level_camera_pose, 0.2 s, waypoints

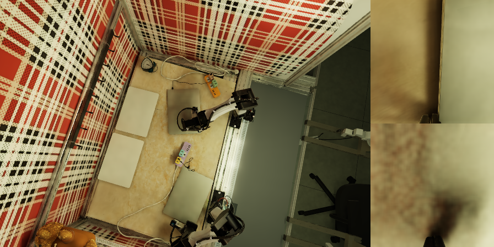R 44 1377 217, -22 97 -3, 97 22 2, 3. L 23 1389 -387, 2 100 3, 41 -3 91, 2. Camera 1406, 0 98 17, 100 0 0
R511844304478597497597522502003 L506847153502600503541497591002

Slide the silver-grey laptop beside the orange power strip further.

R511840304494600500600506504003 L503840151508599511540487591003
